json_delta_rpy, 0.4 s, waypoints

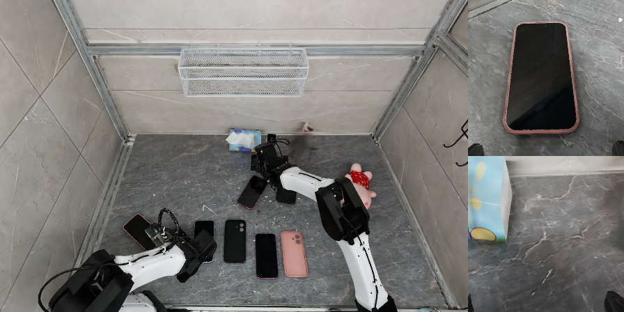R 568 -65 55, 80 -8 -59, -8 -100 2, 91. L 212 310 51, 52 64 -57, 79 -62 2, 90. Camera -108 68 899, 63 1 -77, 1 -100 0

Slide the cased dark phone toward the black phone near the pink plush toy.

{"right": {"position": {"x": -0.1, "y": -0.1, "z": -0.1}}, "left": {"position": {"x": 18.6, "y": 34.9, "z": -29.5}, "rotation": {"roll": 1.1, "pitch": 1.8, "yaw": 0.1}, "grip": 1.00}}
